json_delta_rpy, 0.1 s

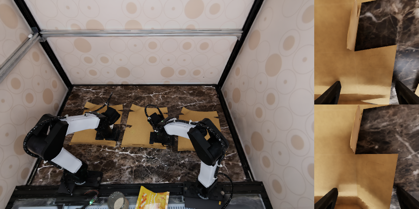R 236 -78 18, 14 5 -99, 4 -100 -4, 93. L 229 226 14, 10 2 -99, 4 -100 -2, 85. Camera -177 -82 887, 62 5 -78, 10 -100 1

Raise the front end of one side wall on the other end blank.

{"right": {"position": {"x": -0.8, "y": 2.6, "z": -0.9}, "rotation": {"roll": -0.2, "pitch": 0.1, "yaw": -0.1}, "grip": 0.90}, "left": {"position": {"x": 0.0, "y": 0.9, "z": -0.8}, "rotation": {"roll": -0.4, "pitch": 0.0, "yaw": 0.0}, "grip": 0.84}}
